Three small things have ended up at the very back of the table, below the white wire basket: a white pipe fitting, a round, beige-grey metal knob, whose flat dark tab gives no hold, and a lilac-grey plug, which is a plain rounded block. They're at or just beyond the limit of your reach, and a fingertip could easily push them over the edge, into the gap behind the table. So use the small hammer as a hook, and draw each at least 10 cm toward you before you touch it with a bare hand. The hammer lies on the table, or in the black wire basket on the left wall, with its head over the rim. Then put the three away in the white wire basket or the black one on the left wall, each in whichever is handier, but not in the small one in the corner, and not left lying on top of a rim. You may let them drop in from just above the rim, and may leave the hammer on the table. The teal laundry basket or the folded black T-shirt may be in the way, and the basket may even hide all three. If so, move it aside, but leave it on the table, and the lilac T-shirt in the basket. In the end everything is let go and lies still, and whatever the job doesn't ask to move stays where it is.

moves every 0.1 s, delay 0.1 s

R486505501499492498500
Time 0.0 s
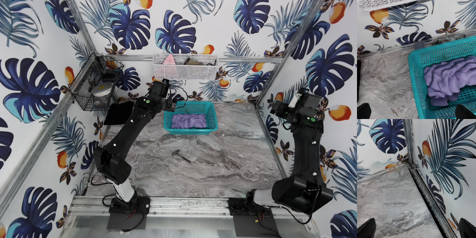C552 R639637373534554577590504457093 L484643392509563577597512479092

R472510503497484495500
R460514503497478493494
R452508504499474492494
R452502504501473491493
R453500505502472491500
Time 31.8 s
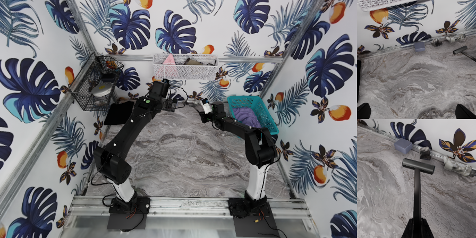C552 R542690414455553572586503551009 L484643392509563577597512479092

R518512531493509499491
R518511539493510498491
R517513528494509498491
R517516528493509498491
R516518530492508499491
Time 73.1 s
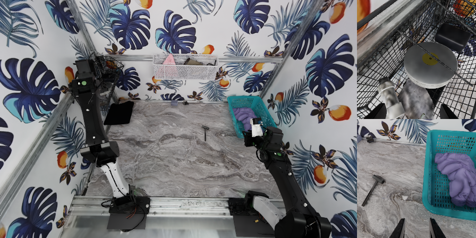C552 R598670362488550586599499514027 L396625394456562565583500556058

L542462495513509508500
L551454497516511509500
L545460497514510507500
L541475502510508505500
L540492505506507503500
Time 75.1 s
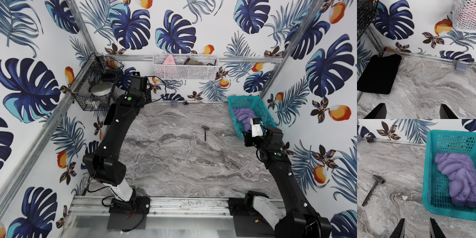C552 R598670362488550586599499514027 L454636396481555581598505519058

L526500492507499497500
L531505489506500497500
L525499492506500497500
L524500492506500497496
L525500491507499497500
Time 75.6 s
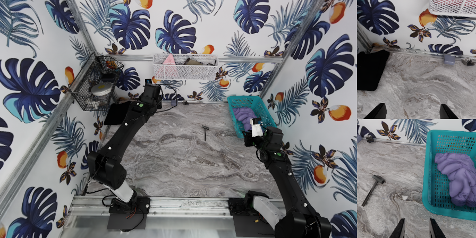C552 R598670362488550586599499514027 L466643394485555582599505515058

L530506489506500497500
L525501491506500497500
L523500492506499496500
L524502493506499496500
L531508491506500497500
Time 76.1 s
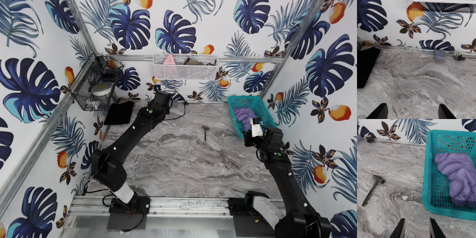C552 R598670362488550586599499514027 L477649391487553584599504513055

L526505492505500497500
L525507493504500497500
L526509495504499497500
L532517494503500498500
L527516495
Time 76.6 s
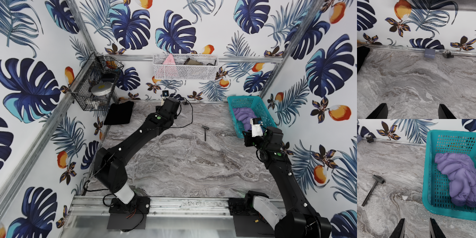C552 R598670362488550586599499514027 L488654388491550586600502509055

L526519495501500498494
L527518495502499498494
L533521494503500498500
L527518495
L526518495
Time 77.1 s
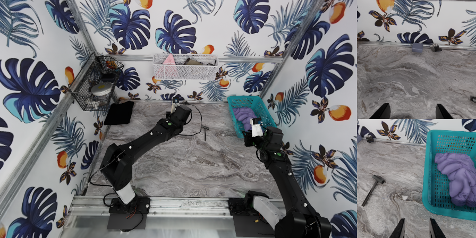C552 R598670362488550586599499514027 L501662385495550587600502505049

L527517495502499498500
L533520494502500498500
L527515494
L527516494502500498500
L527516495502500498500
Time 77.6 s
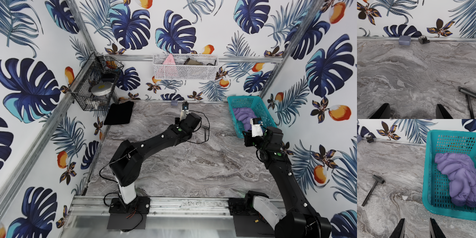C552 R598670362488550586599499514027 L512670383498550587600502501049

L534521493502500498500
L528517494
L528514495502500498495
L530509496504500497495
L536511496504500496500
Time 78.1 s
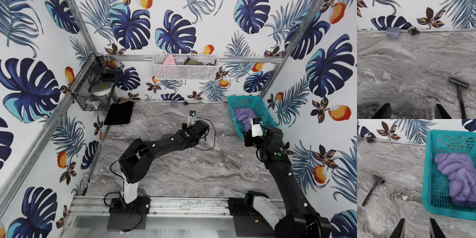C552 R598670362488550586599499514027 L522680380500550586600503498046

L530508495503500497500
L530510495503500497500
L530510496503500497500
L537513495503501497500
L529510495503501497500
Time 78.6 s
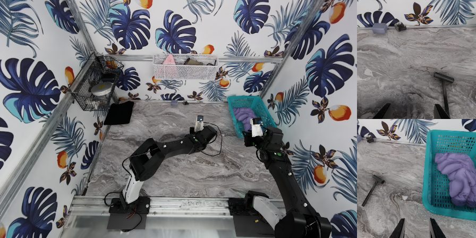C552 R598670362488550586599499514027 L534687378503549587600502495045

L528513495502501498500
L529514496503500497500
L533518496503500497500
L528516494502501498500
L518516495
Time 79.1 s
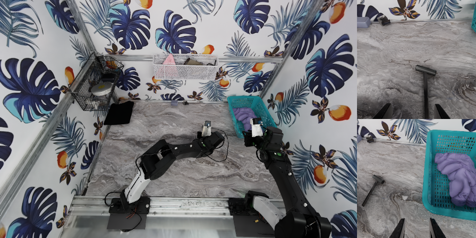C552 R598670362488550586599499514027 L545695375507548587600502491045

L510513499502498498500
L508512501502498497500
L507514500502498498500
L506512499502498498500
L506510498
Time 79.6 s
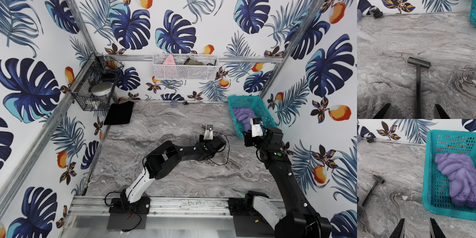C552 R598670362488550586599499514027 L548702375508548587599501490045

L505510497
L505511497
L504512497
L503513497
L503510496
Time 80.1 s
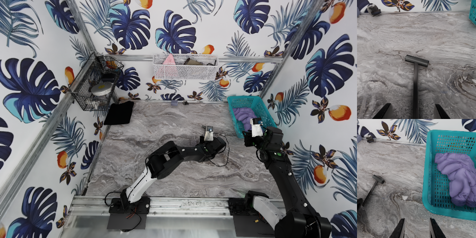C552 R598670362488550586599499514027 L549705375508547588600500491045

L502507496
L502505496
L501505496
L501505496
L501505496
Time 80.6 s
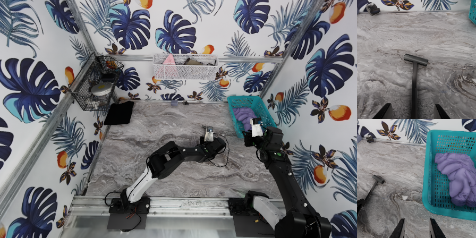C552 R598670362488550586599499514027 L550706375508547588600500491045

L501505497
L500504498
hold
hold
hold
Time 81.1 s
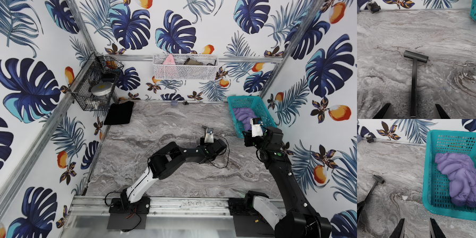C552 R598670362488550586599499514027 L550707374507546588600500492045

hold
L500508506500501500486
L500515510500501500486
L501520513500501500492
L502519512
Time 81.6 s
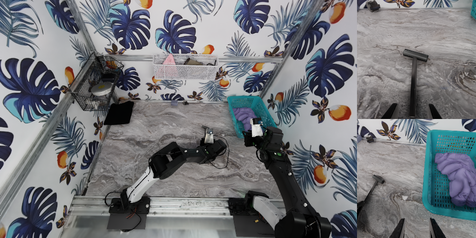C552 R598670362488550586599499514027 L550710374507546588600500492031

L502513514
L503502512501503498500
L505500510501503498500
L505501508501503498500
L504505506
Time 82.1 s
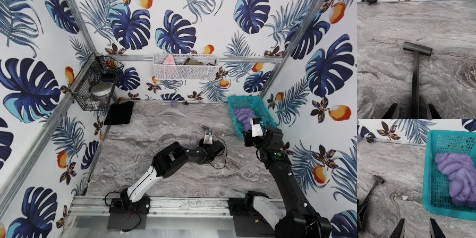C552 R598670362488550586599499514027 L550716377507546588600501492031

L503508506
L503508506
L502507506
L502504506
L501503505
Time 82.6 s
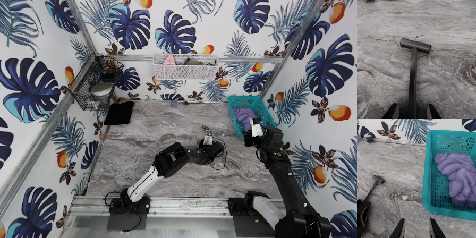C552 R598670362488550586599499514027 L550718377507546589600500492031

L501503505
L501503505
L500503505
L500503505
L500503504
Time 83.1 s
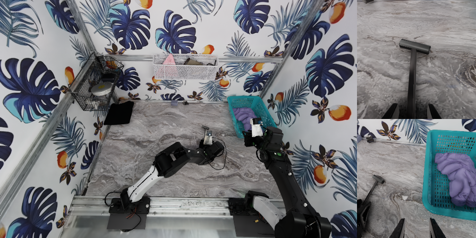C552 R598670362488550586599499514027 L551718378508545589600500491031

L501503502
L501503500
L501503499
L500503499
L500503498
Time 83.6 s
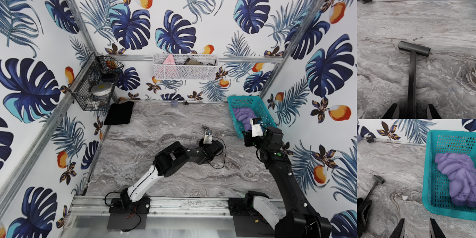C552 R598670362488550586599499514027 L551718379509545589600500490031

L500503498
L500503499
L500503499
L500503499
L500503499
L500502499
L499502499
L499502499
L499502499
L499502499
L499502499
L499502499
L499502499
L499502499499500501469
L499502499499500501469
L500502499499500500488
L500502499499500500491
L500502499499500500491
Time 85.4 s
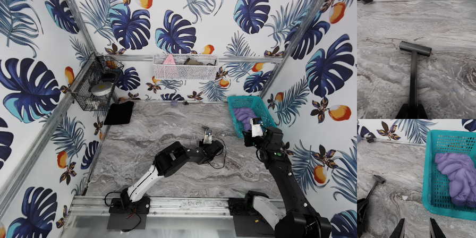C552 R598670362488550586599499514027 L550718379508545589600500490009

L500502499499500500491
hold
L500502499
L500483499
L500464499
L499446499
L499429499
L500433501503500498491
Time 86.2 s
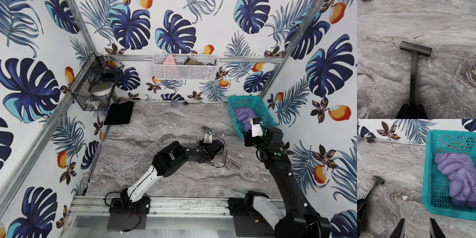C552 R598670362488550586599499514027 L550717378508550586599503489009

L503437505507499495491
L504442508509498492491
L505444509510497491491
L507442511512497490491
L507441511512497490491
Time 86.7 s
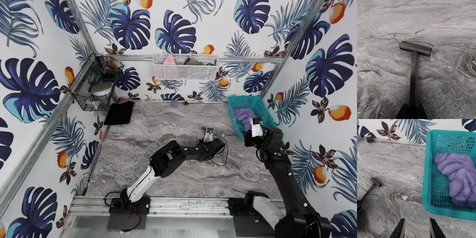C552 R598670362488550586599499514027 L549715375507556583599508486009

L506444511512497490491
L505450510511497491491
L503464508508497493491
L502483505505498497491
hold
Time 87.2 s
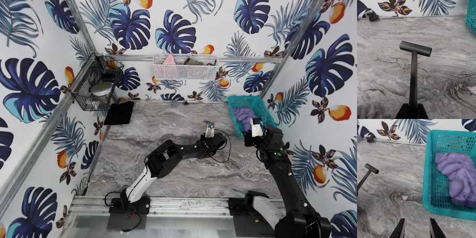C552 R598670362488550586599499514027 L551699378510547588599499489009

L499509499
L499511498
L499511498
L499511499
L499510499
L499510498
L499510498
L499510499
L499509499
L500508499
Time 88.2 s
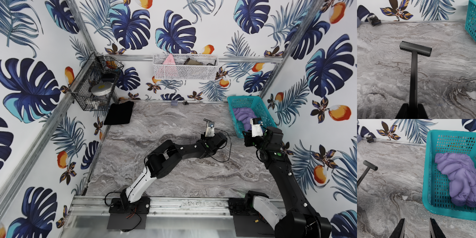C552 R598670362488550586599499514027 L551698379509545589600500490009

L500507499
L500505499
L500502500
hold
hold
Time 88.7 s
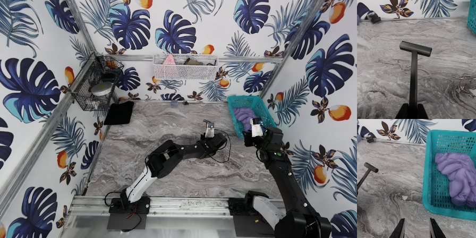C552 R598670362488550586599499514027 L550700379508546588600501490009

hold
L491498511499500499491
L481497522499499500491
L472495532499498500491
L475491529
L477487529500498498491
L480484528
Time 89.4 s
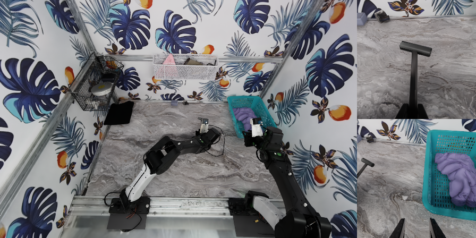C552 R598670362488550586599499514027 L542703388504549587600503494009

L478482531500500497491
L485480525501500497491
L481478529502499497491
L481475531502499497491
L480473535502500496491
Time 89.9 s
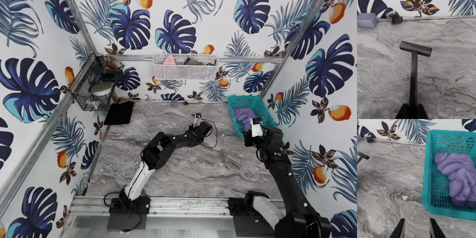C552 R598670362488550586599499514027 L532704397501552585600504496009

L485474530503500496491
L482478530502499497491
L482480530
L480480535501500498491
L484485528
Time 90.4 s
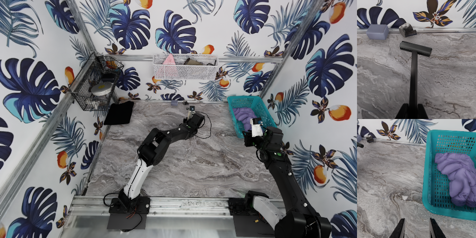C552 R598670362488550586599499514027 L523699409500551586600502499009

L481490529499500499491
L480493529498500500491
L479492533
L482490527500500500491
L481491529500500500491
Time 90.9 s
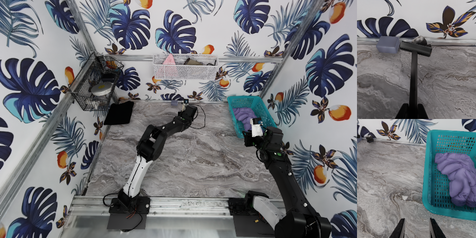C552 R598670362488550586599499514027 L514697421498552585600501501009

L484492532500500499491
L485493536499500499491
L487494529
L490498526
L496500522
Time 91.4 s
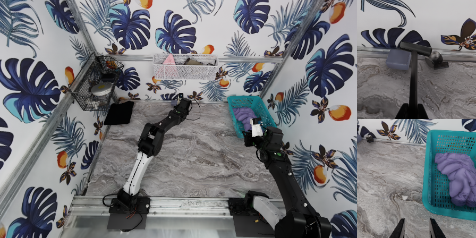C552 R598670362488550586599499514027 L506697434496553585600501504009

L502501521
L502500518
L500499515
L499496514
L498494512
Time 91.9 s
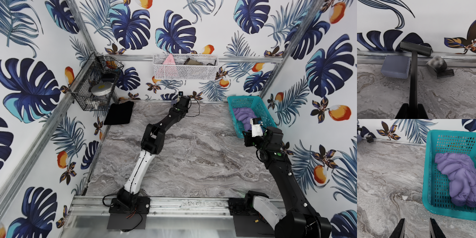C552 R598670362488550586599499514027 L506701440496554584600502503009

L498493512
L498494511
L498494512
L498494509
L498493506
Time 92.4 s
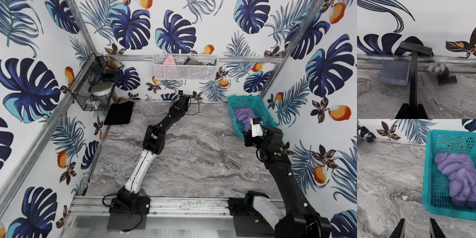C552 R598670362488550586599499514027 L506701444497554584600502503009

L499493503
L499491503
L500489504503501498491
L500490504503501498491
L500490504503500499491
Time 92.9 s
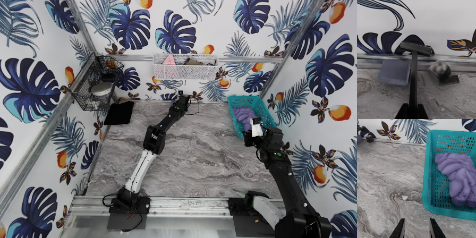C552 R598670362488550586599499514027 L506702444497555583600502503009

L500490503503500499491
L500489503503500499491
L500491502
L500492502
L500493501
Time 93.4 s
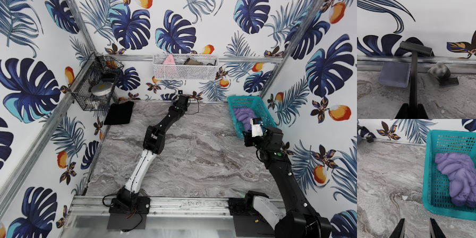C552 R598670362488550586599499514027 L506702445497554584600502502009

L500494500
L501495500
L500496500
L500496499
L500496499
L500496500
L500496499
L500496499
L500496499
L500497499
L500497499
L500497500
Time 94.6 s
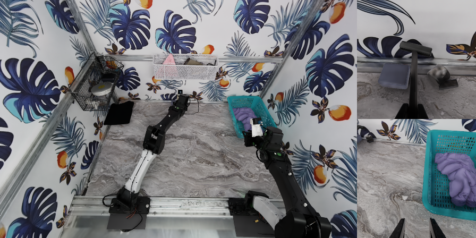C552 R598670362488550586599499514027 L506701445497554584600502502009

L500497500
L500497500
L500497500
L500497500
hold
hold
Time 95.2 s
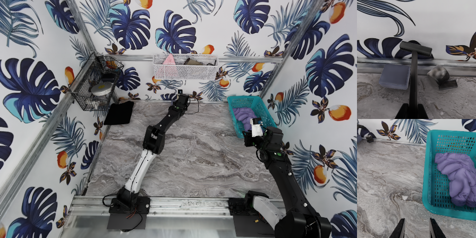C552 R598670362488550586599499514027 L506700445497553585600501502009

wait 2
L500510501
L500520502
L501527503
L501532503
L500534504
L500535503
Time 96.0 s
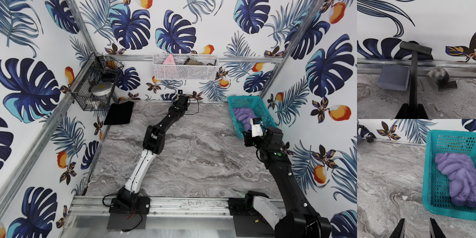C552 R598670362488550586599499514027 L506701446498552586600500502009

L500539502
L499544501496500501491
L499548501496500502491
L499552501495500502491
L498556500495500502491
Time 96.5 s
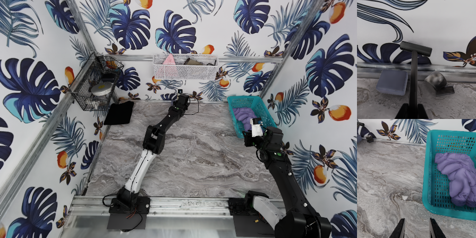C552 R598670362488550586599499514027 L507699447499549587600499502009

L498558500494500502491
L498553500494500502491
L498547500495500502491
L498541500496500502491
L498536500497500501491
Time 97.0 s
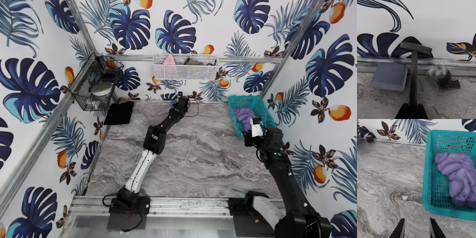C552 R598670362488550586599499514027 L506705447498551586600500502009

L498535500497500501491
L498536500496500501491
L498535499495500502491
L498531498495500502491
L499516499
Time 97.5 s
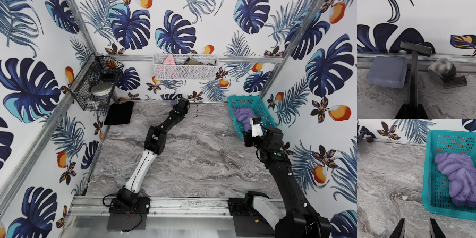C552 R598670362488550586599499514027 L506713447497552585600501503009

L501497500
L501492500
L501492500
L501492500
L501493500
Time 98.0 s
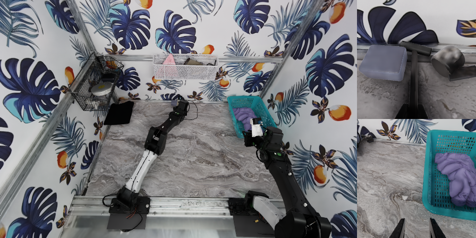C552 R598670362488550586599499514027 L506716447497554584600502502009

L500493501
L501494501
L501494501
L500495501
L500497500
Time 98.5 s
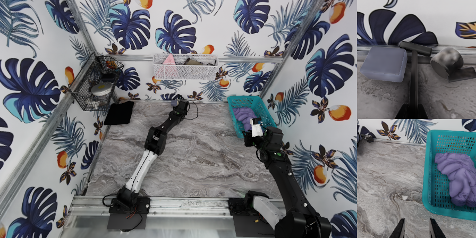C552 R598670362488550586599499514027 L506715447497554584600502502009

L500497500
L500497500
L500497500
L500497500
L500498500
L500498500
L500498500
L495498495
L489497491
L484495485
L481496484
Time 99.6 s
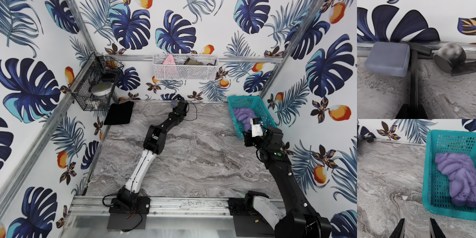C552 R598670362488550586599499514027 L504716444497555584600502502009

L480497484
L480497484
L477498481
L474497477
L472497475
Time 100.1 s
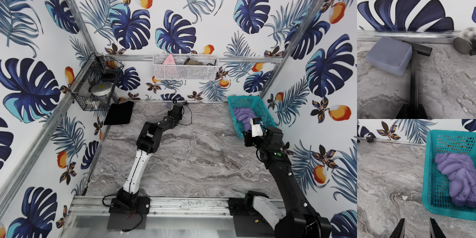C552 R598670362488550586599499514027 L495716435497555583600501503009

L472497475
L472497475
L473497475
L476497477
L480497481
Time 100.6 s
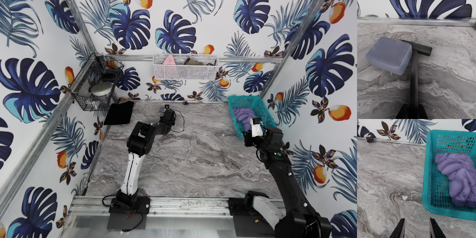C552 R598670362488550586599499514027 L482716423496555583600501504009

L484497485
L491497492
L493497494
L494497495
L493497493
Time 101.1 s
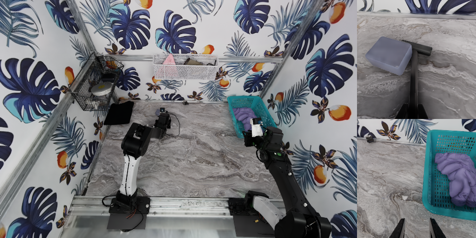C552 R598670362488550586599499514027 L476716417497555584600501503009

L493496494
L493497495
L494497496
L494497496
L494498496
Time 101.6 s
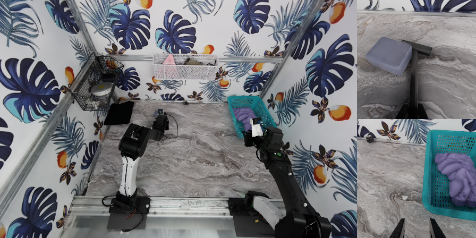C552 R598670362488550586599499514027 L473716413497555584600501503009

L496498498
L498498500
L500498502
L500498502
L500498501
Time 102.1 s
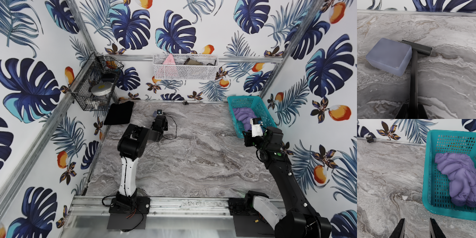C552 R598670362488550586599499514027 L472715412497554584600501503009

hold
hold
hold
hold
L512490509
L524480518501500500491
